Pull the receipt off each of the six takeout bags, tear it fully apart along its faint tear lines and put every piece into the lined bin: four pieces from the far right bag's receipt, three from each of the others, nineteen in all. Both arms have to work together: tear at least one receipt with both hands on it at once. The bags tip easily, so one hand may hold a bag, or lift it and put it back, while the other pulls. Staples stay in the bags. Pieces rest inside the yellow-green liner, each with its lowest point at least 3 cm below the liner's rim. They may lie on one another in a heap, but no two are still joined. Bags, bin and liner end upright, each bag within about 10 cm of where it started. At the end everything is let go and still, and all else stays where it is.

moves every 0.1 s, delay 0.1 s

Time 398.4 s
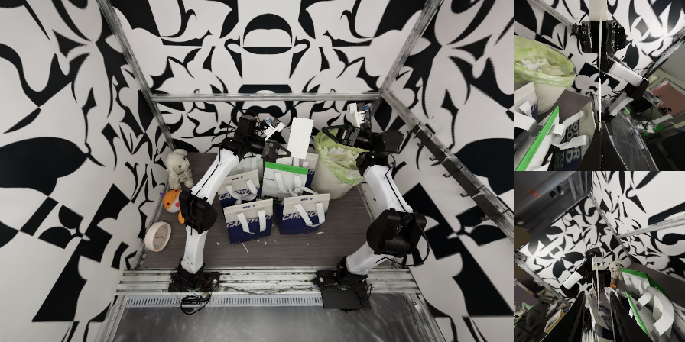C550 R560597380404491527517561578033 L536619370595511472484441421000

R471490508503502500500
R476490509503503500500
R480492509502503500500
R488494508502503500500
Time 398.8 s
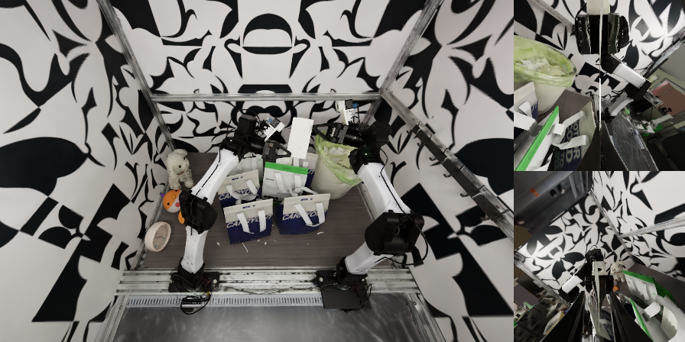C550 R551596382404491527517560578033 L536619370595511472484441421000

R493495506
R497496505502501500467
R498496504502501501467
R497495502502500501487
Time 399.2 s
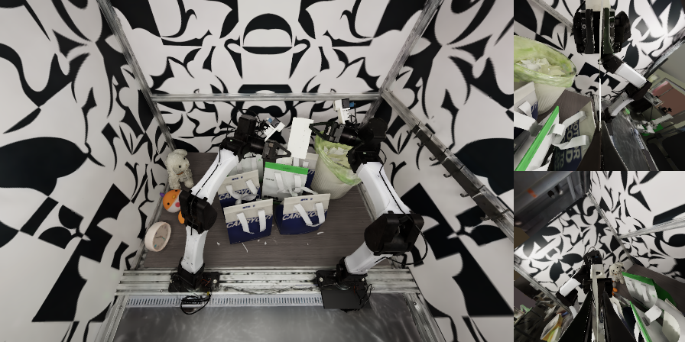C550 R550596383405492528518560578007 L536619370596512473485441421000

R498495502 L500498498
R498495502 L500498498
R499495502 L500498498
R503496500 L501498497
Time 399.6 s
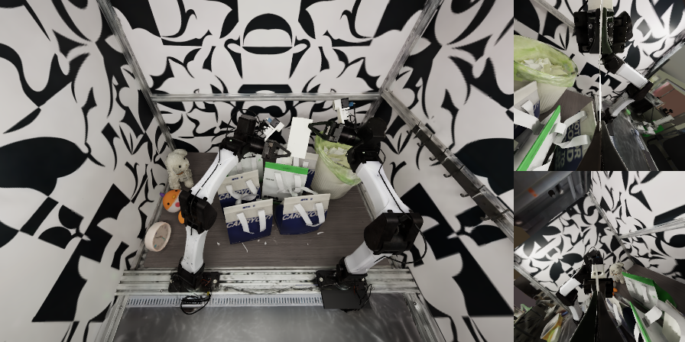C550 R550596383404491528517560578000 L536619370596512474486441421000

R507496498 L501498497
R517499499 L501498497
R527502501500502501500 L501499497
R538501517496509502500 L500500498
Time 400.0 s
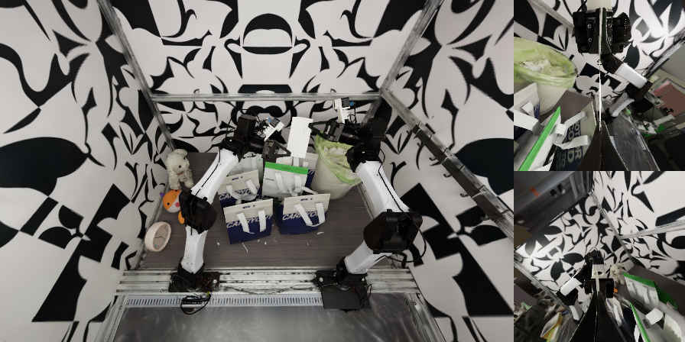C550 R550595383404491526516559579000 L536618370596511473484442420000

R547499534493517504500
R551496551489526505500 L497499501
R545496556484530506500 L498499502
R546503554480534503500 L498498502
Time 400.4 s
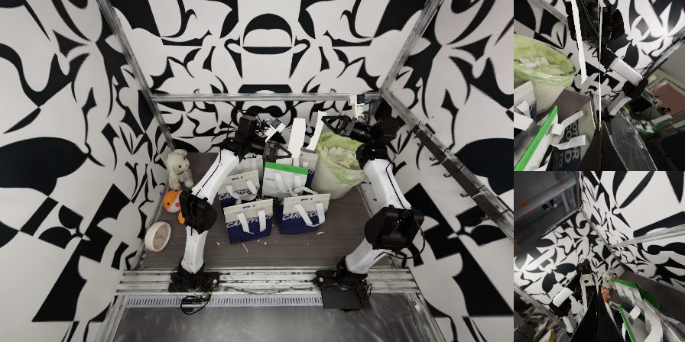C550 R564593393411488544528563573000 L537619369595512472484440421000

R549513552478536499500 L499498502
R553528543475536495500 L499498501
R557541536472535492500 L500498501
R557553523469533488500 L500498501
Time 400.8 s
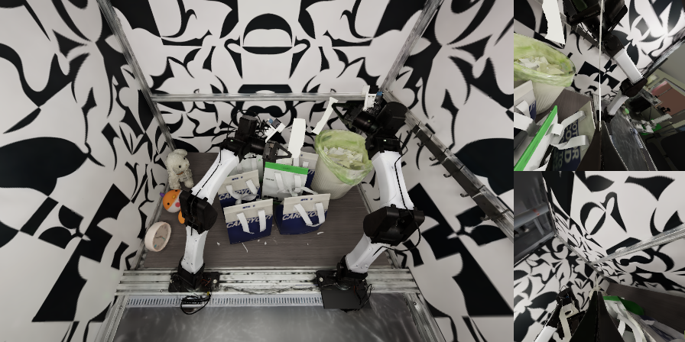C550 R578591409435498576551574545000 L537619369595512472484440421000

R557557511468531486500 L500498501
R554562498468527483500
R553564489468524482500
R547571491471518483500
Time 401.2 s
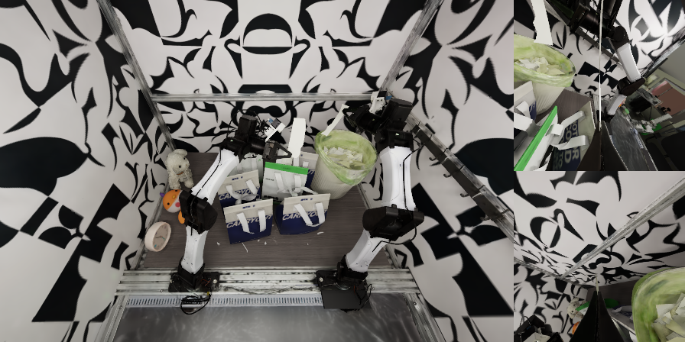C550 R594602412463527589569572507000 L537619369595512472484441421000

R543575496473514485500
R537578502478510488500
R532578508481507490500
R524564507486503493500
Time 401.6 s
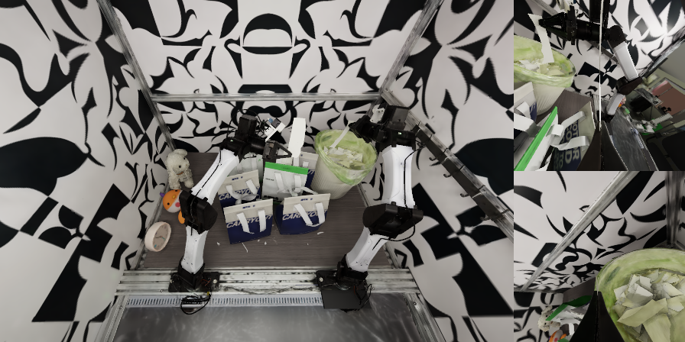C550 R605620413480549585576562482000 L537618369595511472484441421000

R518541505492501494500
R511519502498499496500
R505506500
R502502500
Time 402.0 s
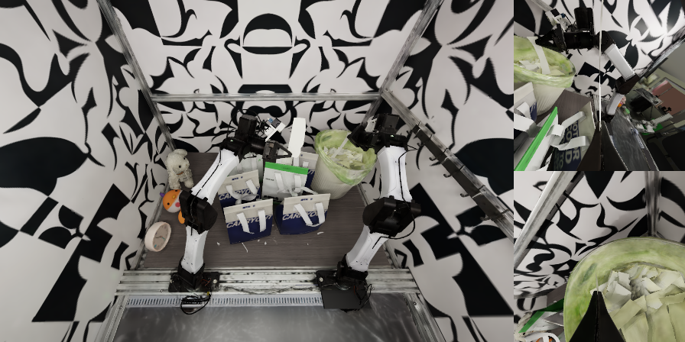C550 R610634415486559579579555473000 L537618369595511472484441421000

hold
hold
R500501498
R499500497
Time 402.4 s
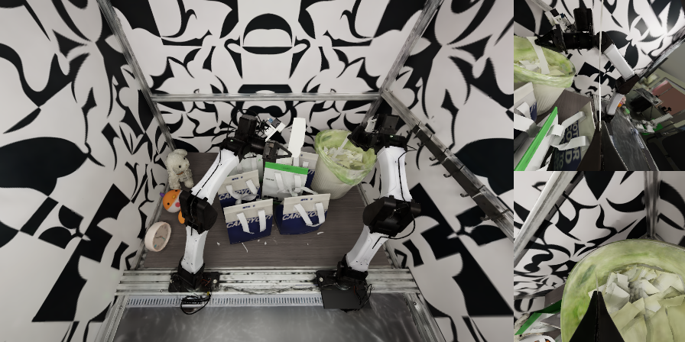C550 R611635415487559580580554473000 L537618369595511472484441421000

R498496497
R497494498
R497493498
R498493497
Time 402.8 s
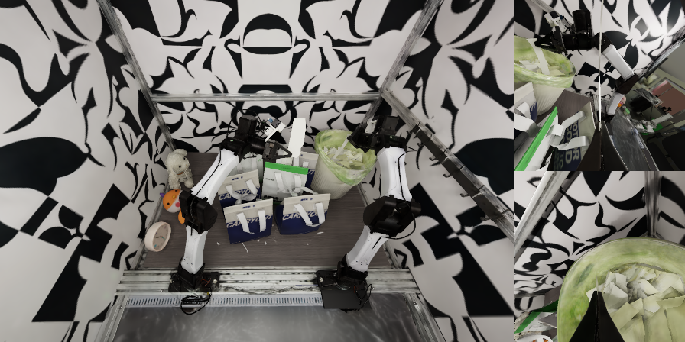C550 R611636415485559579580555474000 L537618369595511472484441421000

R499493497
R500494497
R500496498
hold
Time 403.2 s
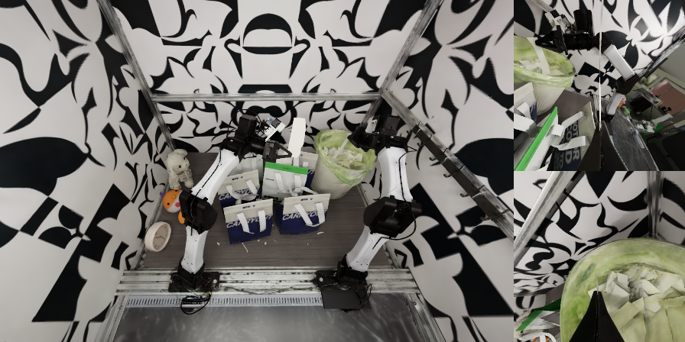C550 R611634415485558580580555475000 L537618369595511472484441421000

hold
hold
hold
R500501500499501500532
R500501500499501500532
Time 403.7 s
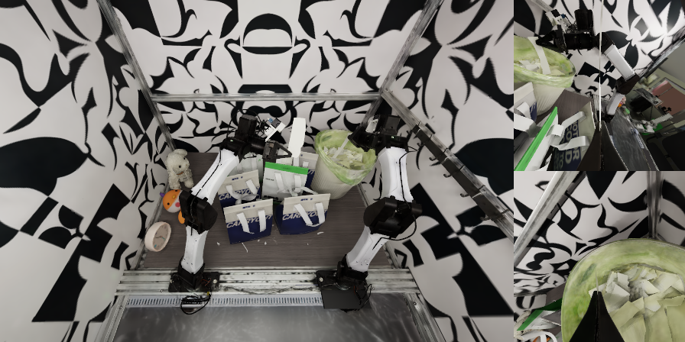C550 R611634414485558580580555475005 L537618369595511472484441421000

R500501500499501500522
hold
hold
hold
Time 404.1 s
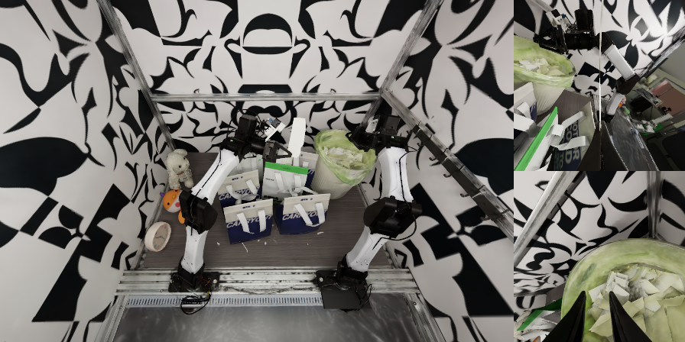C550 R611634414485558580580555475032 L537618369595511472484441421000

R498500499500500501500
R496499498501499501500
R480492491506495506500
R463486484512491510500
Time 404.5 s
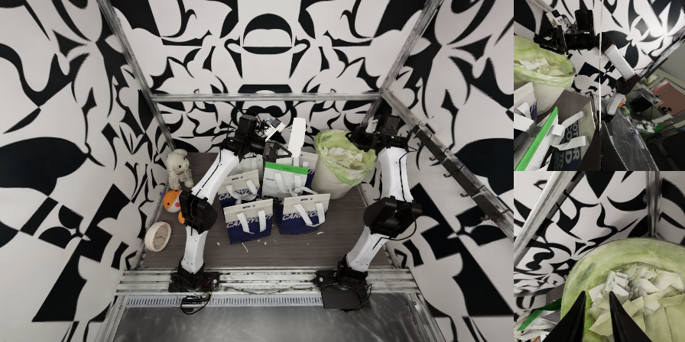C550 R610635414485558580579556475032 L537618369595511472484441421000

R446468485520484515500
R433447494528478517500
R427433500532472519500
R426434498532468519500
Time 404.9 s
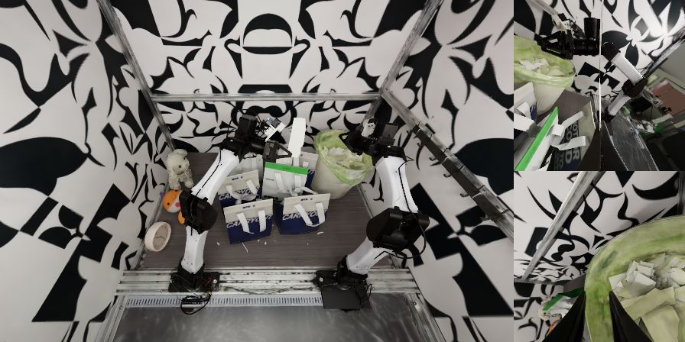C550 R597628408468543584573568493032 L537618369595511472484441421000

R428439487529465518500
R429442476528463516500
R431444461527461512500
R432446449527459509500
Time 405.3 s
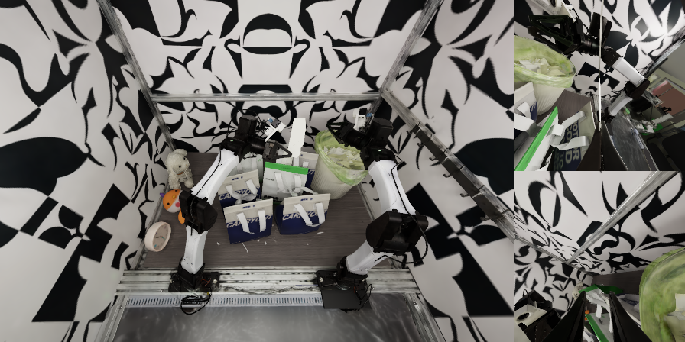C550 R574611405434510574553576537032 L537618369595511472484441421000

R437454437526458505500
R442463431525457502500
R456476439520465499500
R469486451515473498500
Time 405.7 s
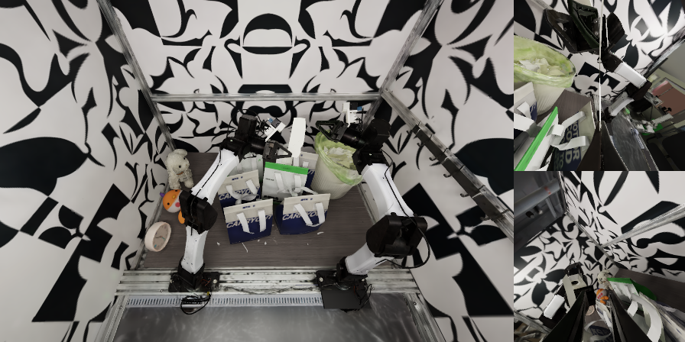C550 R556598388410492543528565571032 L537618369595511472484441421000

R483495468509483498500
R491499481505490498500
R495502490502495499500
R496505495500497499500
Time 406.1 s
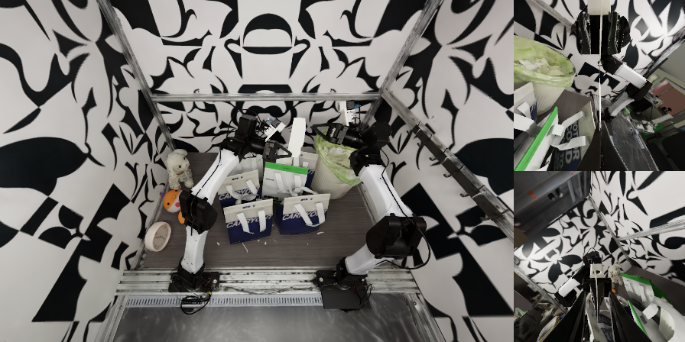C550 R553596381405490530519558579032 L537618369595511472484441421000

R497505497
R497505498
R497505498
R498503499
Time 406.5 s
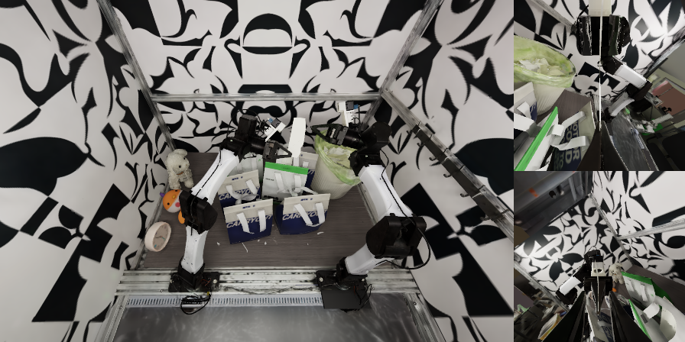C550 R552596381405491529518558579032 L537618369595511472484441421000

hold
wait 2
R496500501
R492499503
R482498506
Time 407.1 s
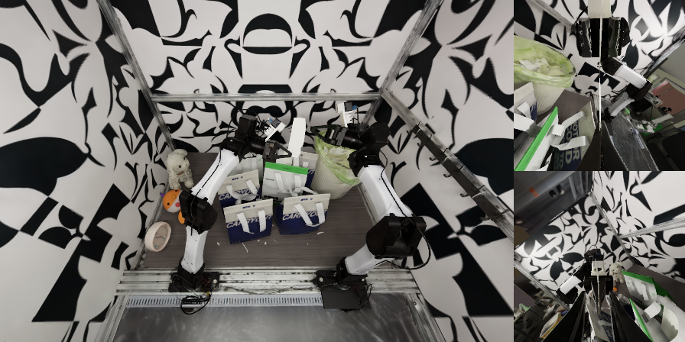C550 R551597380404491528517559579032 L537618369595511472484441421000

R475497510
R473494514
R475497518500504501500
R485503522498505501500
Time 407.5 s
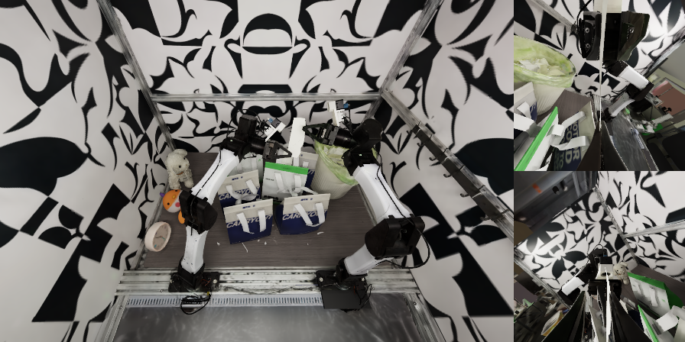C550 R543594378404490525515557581032 L537618369595511472484441421000

R491507520497504500500
R498506518498504500468
R501504516499504500468
R501504514499503500487
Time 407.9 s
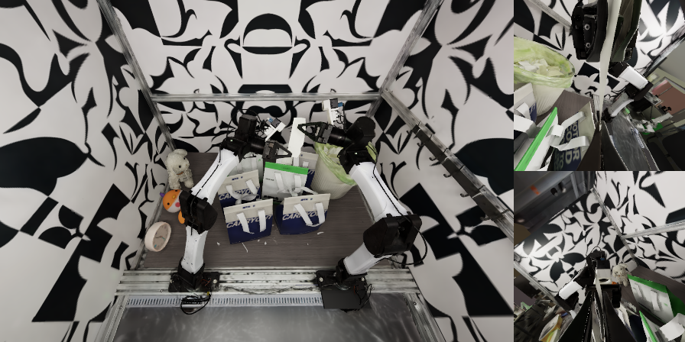C550 R540595382405490528517558579000 L536617369595511471482442420000

R500501508 L501504502
R500501507 L501503502
R500501506 L501503501
R501498506501502503500 L501502499
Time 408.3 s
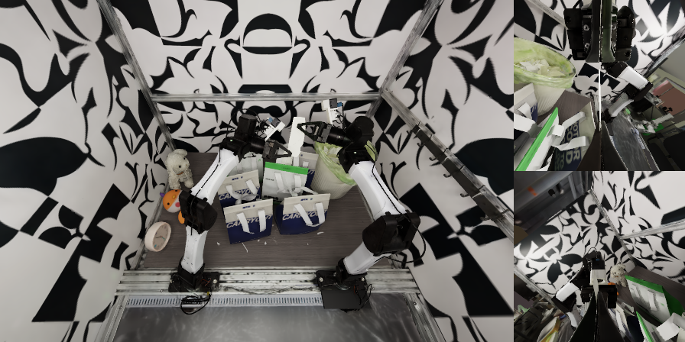C550 R540596383405491528518559579000 L536618369595511473484442420000

R503495506501504506500 L501502498
R508486510503509512500 L500502498
R513478515504513517500 L500502498
R518461524504514517500 L500502498
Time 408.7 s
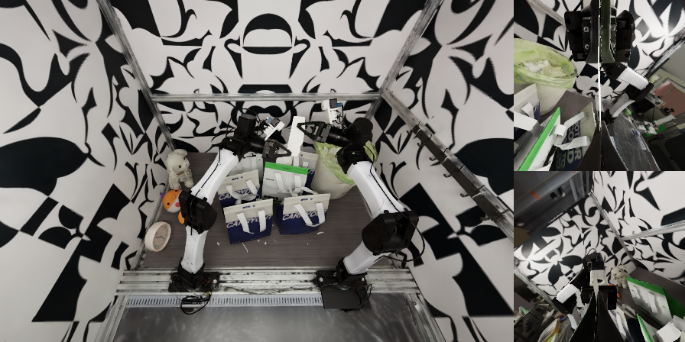C550 R540596384405487529516560579000 L536618370596512474485442420000

R523445533505514515500 L501502497
R528439538503515513500 L501503495498502501500
R532448536501514508500 L500501495
R538485539490518503500 L500499496
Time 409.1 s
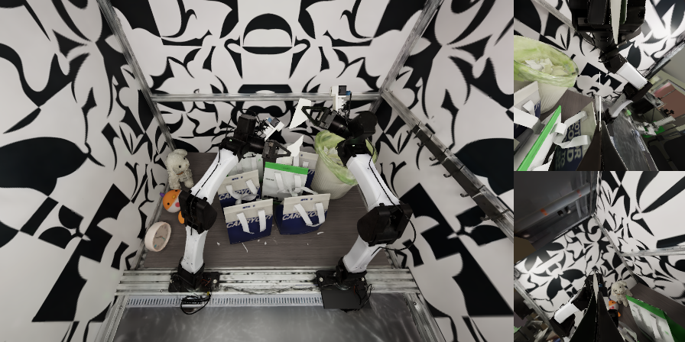C550 R544580391410474536517556581000 L536619370596512474487440421000

R543516549480523501500 L501498498
R554544554472530498500 L501497499
R562554552470534495500 L500497499
R567559539470536490500 L500497500
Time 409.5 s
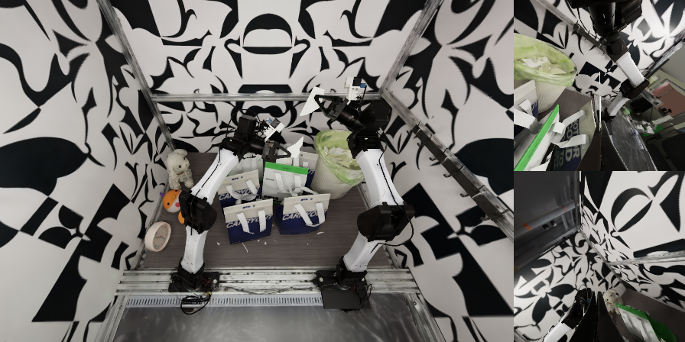C550 R556580403421480558532567567000 L536619370595512473485440421000

R570559524470535487500 L500498501
R570560505471533483500 L500498501
R570559490471531481500 L500498501
R566559476471527479500
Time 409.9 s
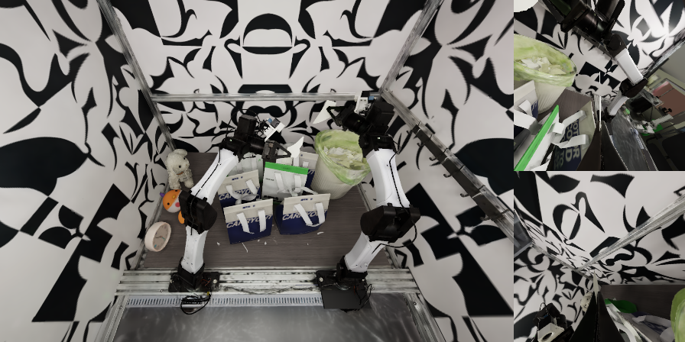C550 R579602413448515584559577523000 L536618369595512473485441421000

R563558469471523479500
R556563473471519480500
R550567480472515481500
R541571492474511483500
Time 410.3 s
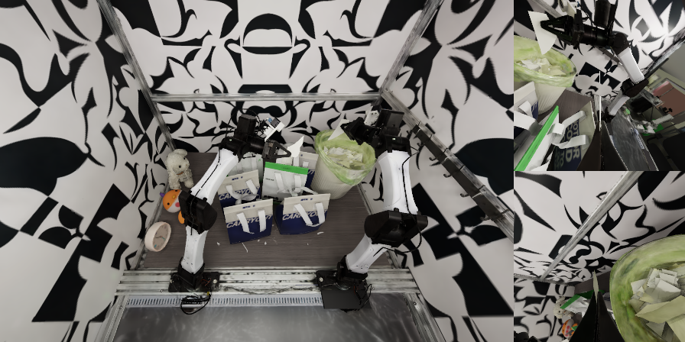C550 R597619407472546584574567488000 L536618369595512473485441421000

R537574503476508485500
R530566508480505488500
R524554506484503491500
R516528501491502494500
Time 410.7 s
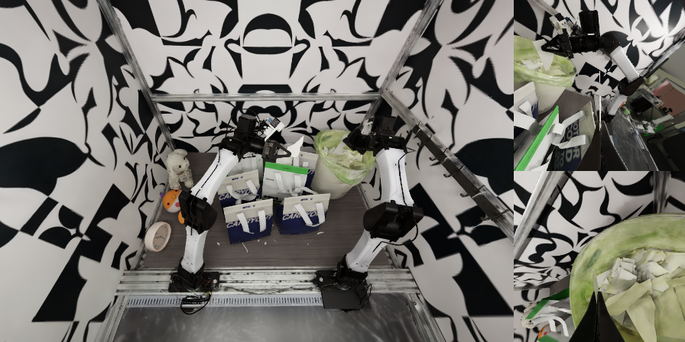C550 R605639409484566573579553470000 L536618369595512473485441421000

R510509498497501496500
R507501498
R506501499
R505501499
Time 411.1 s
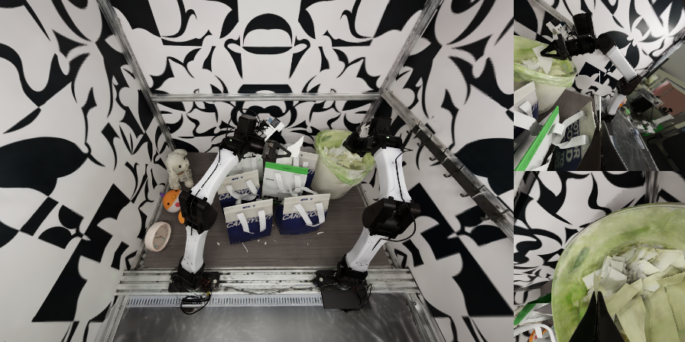C550 R606641409486569571580550468000 L536618370595512473485441421000

R505501499
R504501499
R502501499
hold
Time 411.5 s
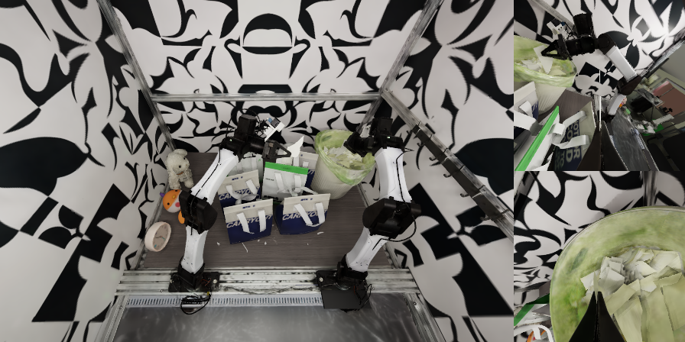C550 R607641409487569571581549468000 L536618370595512473485441421000

hold
hold
R500501499500500500532
R500500499500500500532
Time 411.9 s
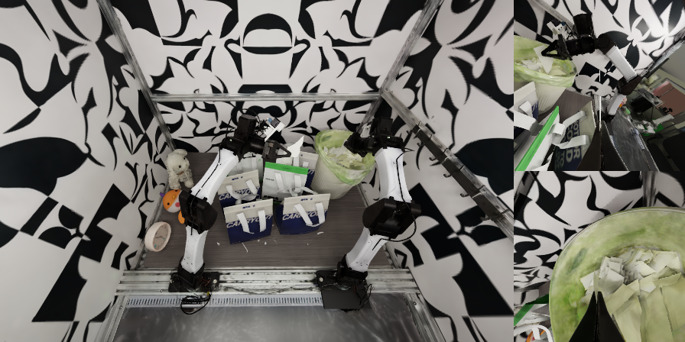C550 R607642409487569571581549468010 L536618370595512473485441421000

R500499500500500500521
R500497500
R500497500
R500497500
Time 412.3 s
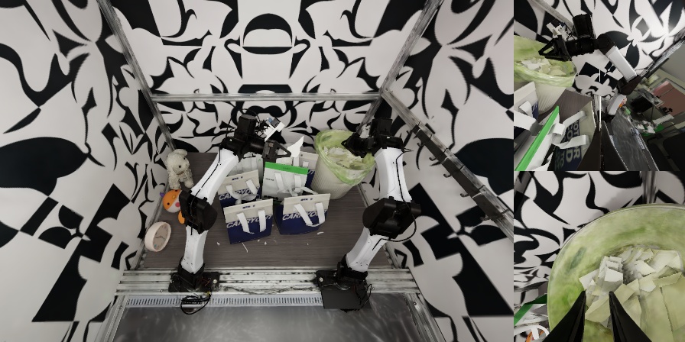C550 R607642409486569571581549467031 L536618370595512473485441421000

R499496499502500500500
R497495499
R488485494509498504500
R478475488515496507500
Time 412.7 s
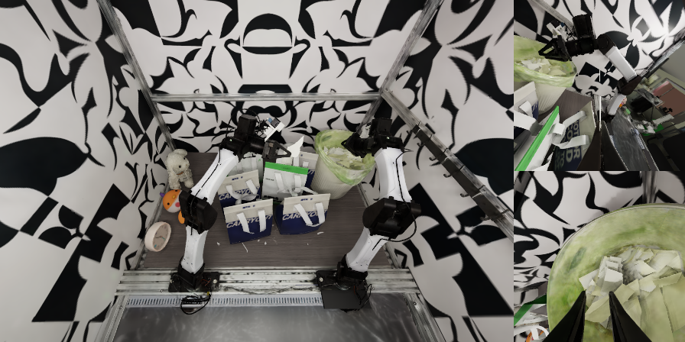C550 R607643409487569571581549467031 L536618370595512473485441421000

R462461485523491512500
R450445488531487516500
R440441496534481519500
R432444501533475520500
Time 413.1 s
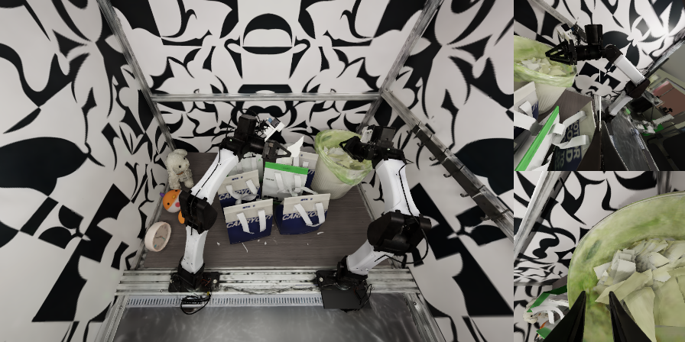C550 R599636402476555580577561481031 L536618370595512473485441421000

R430449500531471519500
R431454493528469518500
R430455477527466516500
R430452464528463514500
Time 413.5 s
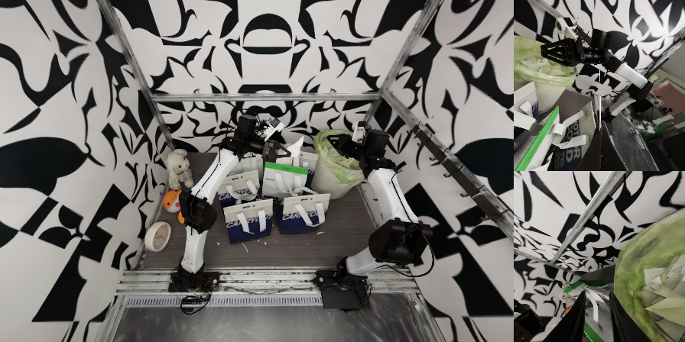C550 R578625401445523580563575521031 L536618370595512473485441421000

R432454449528461512500
R435459440527460509500
R442469432525460506500
R447477428523461503500
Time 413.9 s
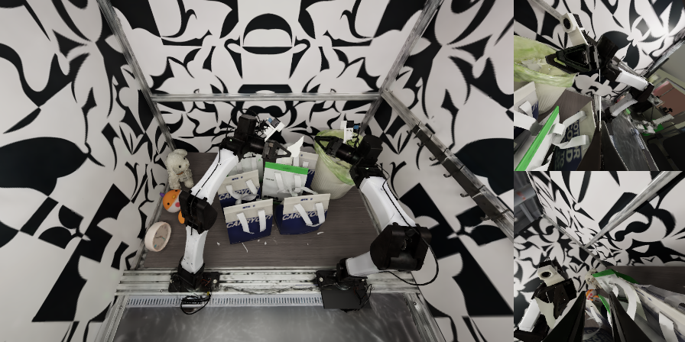C550 R559616387418499558540571558031 L536618370595512473485441421000

R461484438519468501500
R471489449515475500500
R484492467510484500500
R490496479505491500500
